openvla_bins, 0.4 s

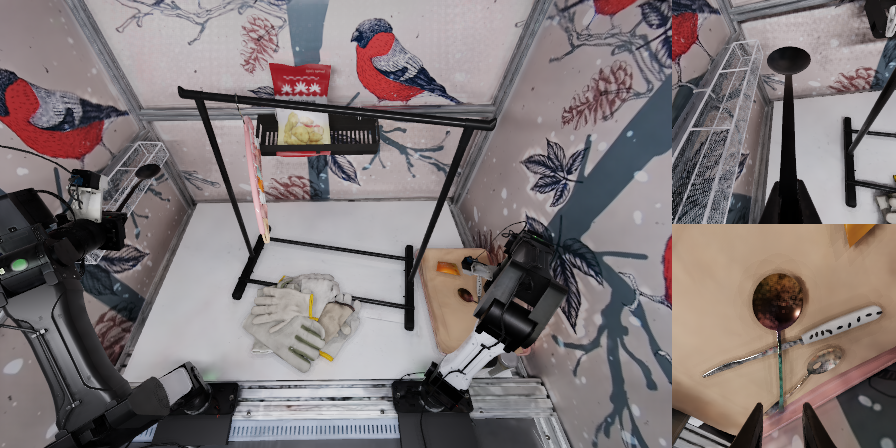R 473 213 843, 5 65 76, 66 -60 46, 29. L -463 -13 594, -10 -35 93, 98 10 15, 10. Camera 873, -1 -65 -76

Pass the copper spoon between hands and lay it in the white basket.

128 128 128 128 129 128 82 49 111 147 113 121 120 0
